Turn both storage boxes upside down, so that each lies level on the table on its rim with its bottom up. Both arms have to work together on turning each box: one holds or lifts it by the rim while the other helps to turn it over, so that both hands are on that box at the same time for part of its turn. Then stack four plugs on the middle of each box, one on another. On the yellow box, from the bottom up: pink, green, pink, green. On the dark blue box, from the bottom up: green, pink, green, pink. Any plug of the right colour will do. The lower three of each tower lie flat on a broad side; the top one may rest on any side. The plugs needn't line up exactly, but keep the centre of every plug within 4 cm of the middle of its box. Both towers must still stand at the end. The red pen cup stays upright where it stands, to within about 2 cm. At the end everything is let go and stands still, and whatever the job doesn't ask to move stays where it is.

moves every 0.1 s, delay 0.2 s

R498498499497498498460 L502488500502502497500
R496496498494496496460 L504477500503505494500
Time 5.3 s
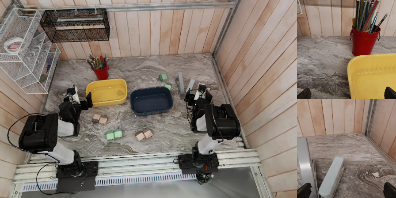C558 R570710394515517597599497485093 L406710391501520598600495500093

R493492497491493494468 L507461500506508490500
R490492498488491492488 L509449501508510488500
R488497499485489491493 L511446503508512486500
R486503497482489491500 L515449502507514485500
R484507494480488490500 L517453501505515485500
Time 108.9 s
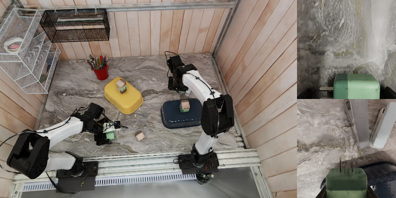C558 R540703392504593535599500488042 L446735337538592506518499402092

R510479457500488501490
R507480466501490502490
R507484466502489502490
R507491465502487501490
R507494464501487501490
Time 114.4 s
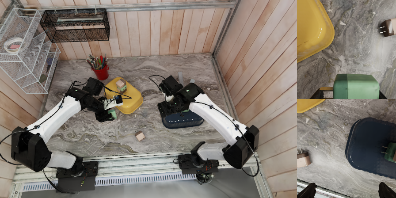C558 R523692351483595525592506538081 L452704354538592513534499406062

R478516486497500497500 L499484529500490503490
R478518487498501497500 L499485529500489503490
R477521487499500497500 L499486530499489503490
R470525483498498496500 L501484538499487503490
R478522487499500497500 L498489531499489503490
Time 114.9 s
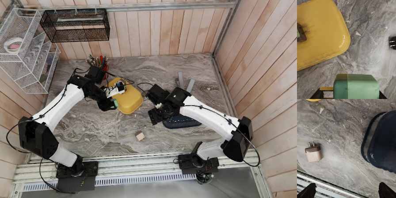C558 R512696344483597520590506544081 L455696366536592516543499410062

R479523490499500497500 L498490531499489503490
R478525490500499497500 L498490532499488503490
R473530487500497496500 L501488540500486502490
R479528489500498496500 L499492533500488502490
R482530492500499496500 L498495533499486502490
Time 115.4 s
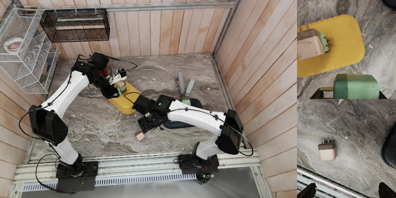C558 R501704337484597516586506551081 L458690381534592520553499415062

R483533494501499497500 L498496535499485502490
R482537493500498496500 L499495540499484502490
R487532494500498496500 L497498532499486502490
R491524498 L495507524499488503490
R496518499 L494514517499489503490
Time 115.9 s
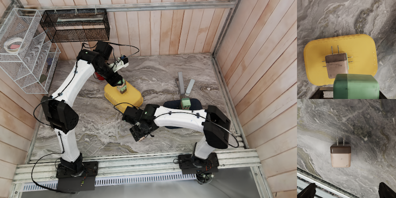C558 R492715332487598513583503556081 L461686396532591525564499424062

R499517498 L495515517499490503490
R502515498 L495516515501492502490
R504512498501501497500 L496514513502495502490
R505510498501501497500 L495513510503496501490
R507509498501501496500 L495511509503497501490
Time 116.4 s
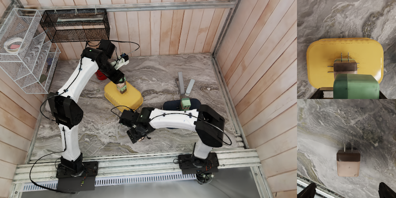C558 R488719332486598513582504557081 L461690400528593525571497429062

R507509498501501496500 L495509509503497501490
R508509498501501496500 L495504509504497501490
R507508499500501496500 L495505509505497501490
R505505500 L494505507504497501490
R502502501 L494501506504497501490
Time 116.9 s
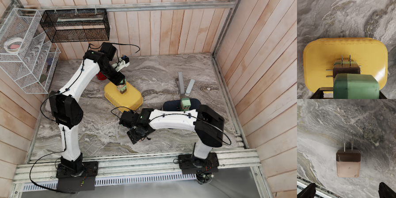C558 R489721331487598514582503557081 L461695401528593524571496430062

L494496506504497501490
L493496504503497501490
L493496504503497501490
L493496504503497501490
L494496504503498501490
L494496503503498501490
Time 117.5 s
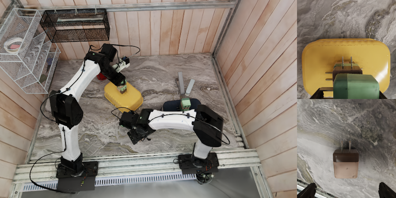C558 R489721331489598514582501557081 L461697401528593525572497431062

L497496502
L499497501
L501497501
L502498501
L501499500
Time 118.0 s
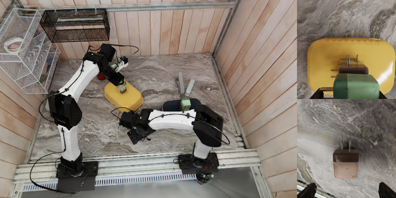C558 R489722331489598514582501557081 L459696402526593527574499432062

hold
hold
R499504501 L501499499500501500531
R498510502 L501499499500501500531
R497520504 L501498499500501500527
R496528504 L501496499
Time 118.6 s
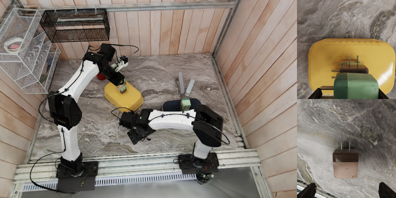C558 R489722331489598514582501557081 L459696402526592528574500432078

R496532506 L499484498
R494530507 L498471496
R493519506501499503500 L495460491501500499500
R494510504501499504500 L492462485
R495504503501499504500 L490475480497500501500
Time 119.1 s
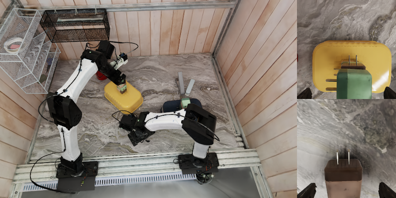C558 R489732332492599514583499556081 L459689403527591531574501432092

R497503502 L486479472498500500500
R499502501 L482481464500501500500
R500502500 L481482461501501499500
R501502500 L486485472
R502502500 L490493479502501499500
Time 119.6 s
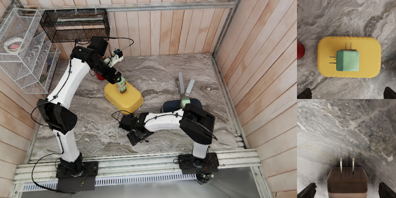C558 R487733333489598515583501556081 L455677394528590533574502433092

R501502500 L493503484501501499500
L493508485
R499499499 L495504489502502499500
L497500493503502499500
L498501494502502499500
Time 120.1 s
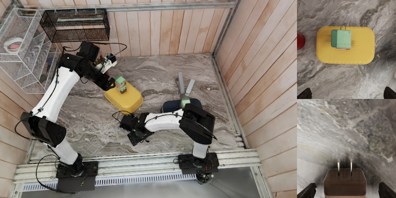C558 R488734333489598515583501556081 L450673383529589536574503433092

L499501496
R499498500 L499503496501501499500
R499498500 L499504497
R499498500 L499503497
R499498500 L500502499
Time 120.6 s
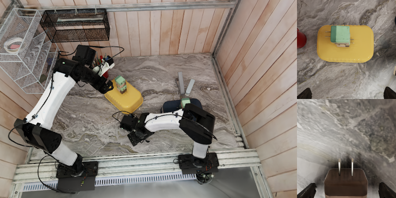C558 R488735333489598514583501556081 L449672380530587539574504433092

L500504500
L501505501
L501505502
L502504502
L502504502
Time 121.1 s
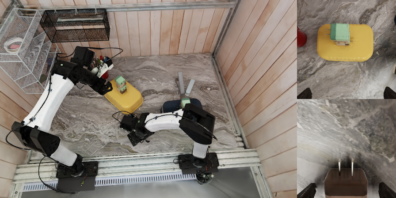C558 R488735333489598514583502556081 L448672378530587540575505434092

L502504501
L502504501
L501504501
L501504502
L500504502
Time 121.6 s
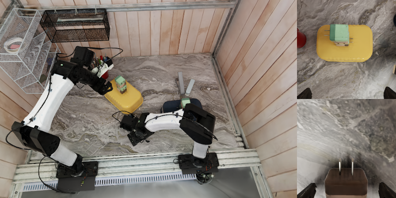C558 R488734333488598514583502556081 L448672378531587539574505433092

L500504502
L500503501
L500502500
hold
hold
hold
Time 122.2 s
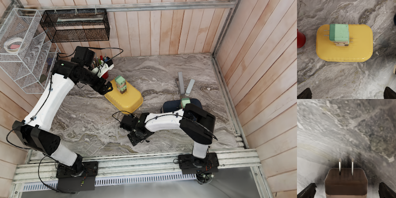C558 R488734333488598514583502556081 L448672379531587539574504433092

R500499501500500500460
R500499501500500500460
R499499500500500500460
R499499500500500500460
R499499501500500500460
R499499501500500500460
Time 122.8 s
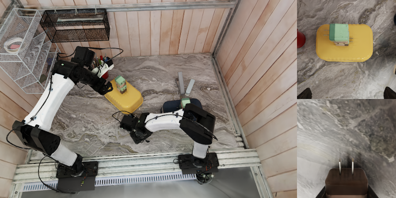C558 R488734333488598514583502556042 L448673379531587539574504433092

R499500500500500500460
hold
hold
R500494500
R500486500
R503470502500501500490
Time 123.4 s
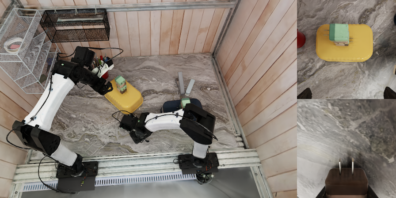C558 R487734333488598514583502556042 L448673379530587539574504433092

R507457503500502500490
R521446508500506500490
R535444513499510498490
R551449517498512496490
R559455519497512495490
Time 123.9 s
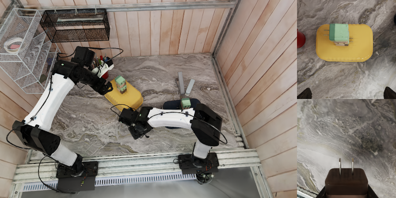C558 R488719336485598516584504554042 L448673379530587539574504433092

R563462519497511494490
R564466519497509494490
R556473516497506495490
R548480513496504496490
R541484510496502497490
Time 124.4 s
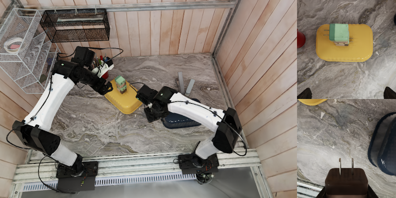C558 R509699348489598519593504536042 L448673379530587539574504433092

R529490506497499498490
R528490507498500498490
R530489510498500499490
R535486515498503500490
R528489512
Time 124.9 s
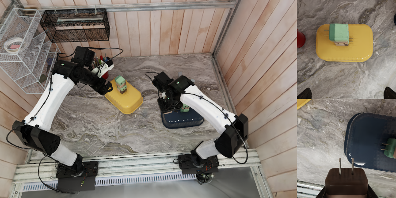C558 R524692354493598517596502528042 L448673379530587539574504433092

R527491510499501500490
R529493511499502500490
R535492515499504500490
R528493513
R523501511499501500490
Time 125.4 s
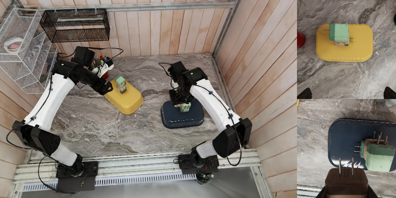C558 R537688361494598518598502519042 L448673379530587539574504433092

R519509510498501500490
R518513511497501500490
R513513510
R504518507
R499520504
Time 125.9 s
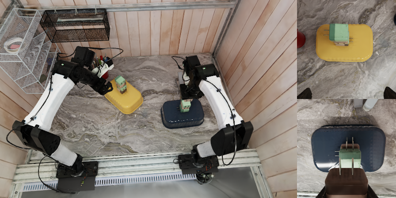C558 R548686366496598520599501511042 L448673379530587539574504433092

R498522503
R498520503
R498516503
R499516503
R499516502
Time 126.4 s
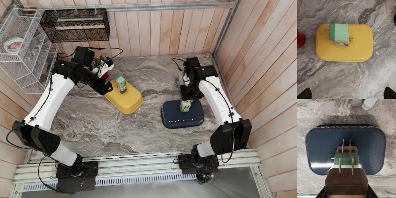C558 R549690367497598518599501513042 L448673379530587539574504433092

R499515502
R499512502
R499509502
R499508501
R499508500
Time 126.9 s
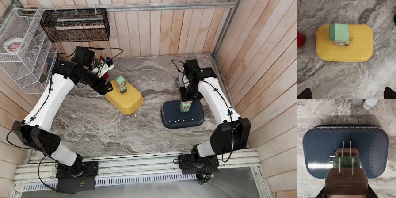C558 R549693367497598518599501513042 L448673379530587539574504433092

R499508499
R499506499
R499502500
hold
hold
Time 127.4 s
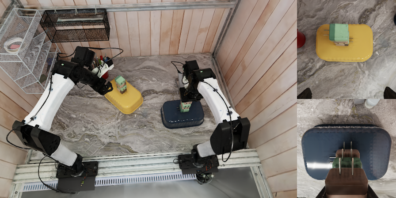C558 R549695367496598518599502513042 L448673379530587539574504433092

hold
hold
R500501499500501500540
R500501500500501500540
R500500500500501500535
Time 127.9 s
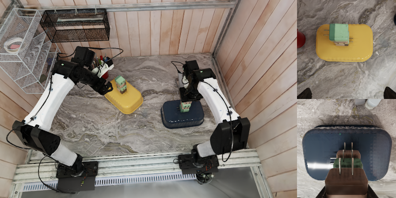C558 R548695368496598518599502514044 L448673379530587539574504433092

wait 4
R500498500
R500496500
R500483499
R500470498
R501458490504500500512
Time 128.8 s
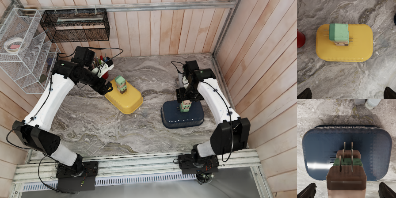C558 R548695367496598518599502513081 L448673379530587539574504433092

R503457481507500501512
R506470465508501501506
R507478457510501502500
R506487458510500501500
R504497465507500501500
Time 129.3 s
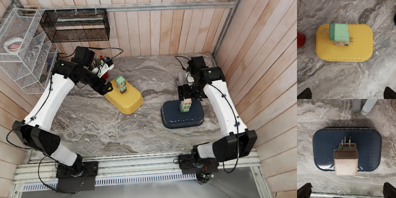C558 R550681363493596529599503513092 L448673379530587539574504433092

R502502475505500500500
R502505481504500500500
R502504485504500500500
R503503488504501499500
R502502491503501499500
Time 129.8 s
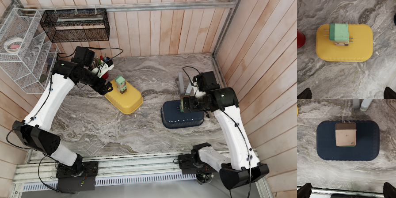C558 R552678349490591540599505514092 L448673379530587539574504433092

R502502493503500499500
R502502494
R502503494502501499500
R502503497
R502502497502501499500
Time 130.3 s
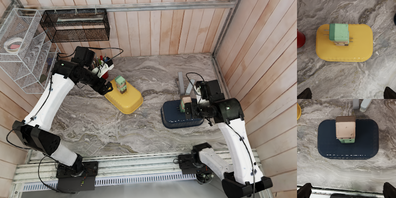C558 R553677344488588546599506514092 L448673379530587539574504433092

R502502498
R502502499
R501502501
R501502502
R501502502
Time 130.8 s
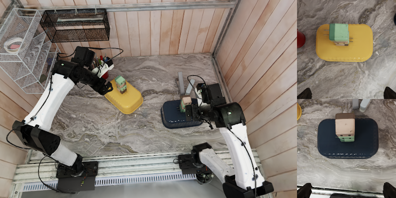C558 R553678342488587548599506514092 L448673379530587539574504433092

R501501502
R500501502
R500500502
R500500502
R500500502
R500500502
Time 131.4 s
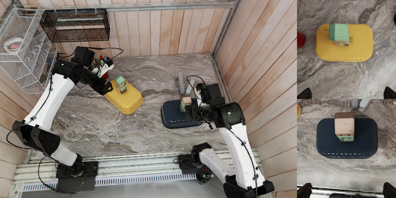C558 R553678342489587548599505514092 L448673379530587539574504433092

hold
hold
hold
hold
hold
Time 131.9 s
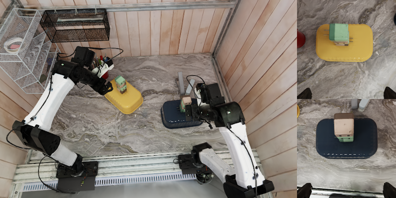C558 R553678343490587548599505513092 L448673379530587539574504433092

hold
hold
hold
hold
hold
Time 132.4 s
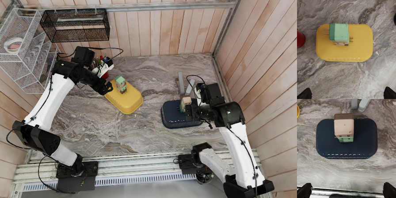C558 R553678343490587548599505513092 L448673379530587539574504433092

hold
hold
hold
hold
hold
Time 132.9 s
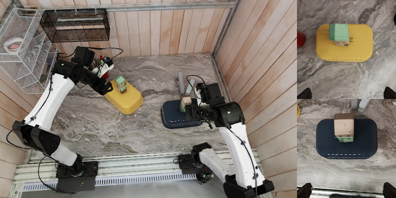C558 R553678343490587548599505513092 L448673379530587539574504433092

done
